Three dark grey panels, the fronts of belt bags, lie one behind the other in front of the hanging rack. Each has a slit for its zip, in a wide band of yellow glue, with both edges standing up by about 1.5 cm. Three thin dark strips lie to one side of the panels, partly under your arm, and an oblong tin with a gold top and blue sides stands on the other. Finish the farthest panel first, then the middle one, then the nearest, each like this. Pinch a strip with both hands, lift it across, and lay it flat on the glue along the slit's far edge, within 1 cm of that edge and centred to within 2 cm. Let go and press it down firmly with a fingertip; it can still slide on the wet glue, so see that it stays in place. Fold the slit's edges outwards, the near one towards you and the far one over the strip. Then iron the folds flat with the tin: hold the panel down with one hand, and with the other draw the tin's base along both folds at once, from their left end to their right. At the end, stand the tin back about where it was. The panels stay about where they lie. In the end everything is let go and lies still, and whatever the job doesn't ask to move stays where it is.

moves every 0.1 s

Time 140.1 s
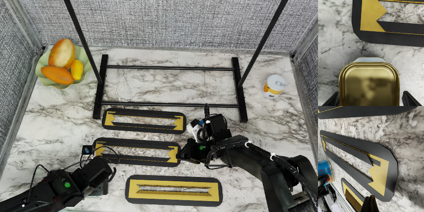C560 R517715323429570507570571499000 L446718303498592539600501502076

L498505496
L499503497
L499502497
L500501497
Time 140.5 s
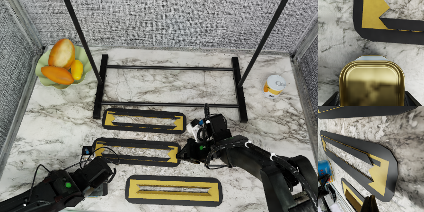C560 R517715323429570507570571499000 L446718303497593538600502502076

L500501498
hold
hold
hold
hold
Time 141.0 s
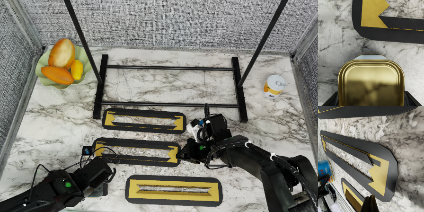C560 R517715323429570507570571499000 L446719302498593537600501502076

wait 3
L500494500
L500489500
L501475501
R501500500 L504461503502501499500
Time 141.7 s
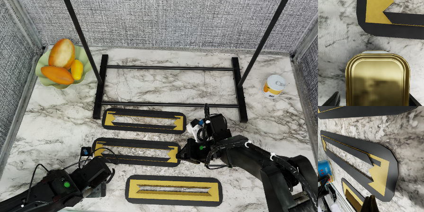C560 R517715323429570507570571499000 L445716301497593535600503502076

R503498499501496497500 L508457505502505498500
R505497499502492495500 L508462503502509499500
R512494499503486491500 L510475501500516501500
R519493498504482488500 L515483500500521501500
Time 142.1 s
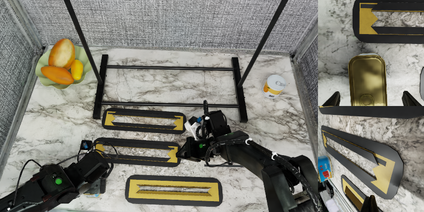C560 R517712324430572504572569509000 L448706303501593537600501494076

R530497494503479485500 L527487503500524500500
R541503488501478483500 L537487506501525499500
R550508484500477482500 L547488509502526498500
R554509480499477482500 L555488511503526496500
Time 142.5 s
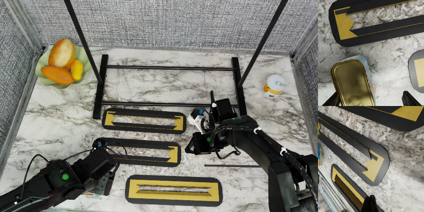C560 R526708326439579499575559529000 L455705303506594533596503472076

R543509480497481485500 L546489510503520495500
R543508480497481486524 L548489511504519495492
R545508481497481486524 L551489510504519495492
R545507483497482487514 L552489510503518495484
